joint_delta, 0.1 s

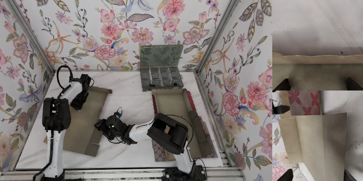R joints 56 114 55 27 -4 86, 274 122 58, 40 73 -55, -26 -48 -83, 69. L joints -11 142 116 -62 -22 -83, 486 275 17, 11 37 -92, 95 -30 0, 80. Camera -108 -28 900, 60 -8 -79, -11 -99 2

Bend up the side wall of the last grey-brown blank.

R500501503499502504501 L503505494508508501501
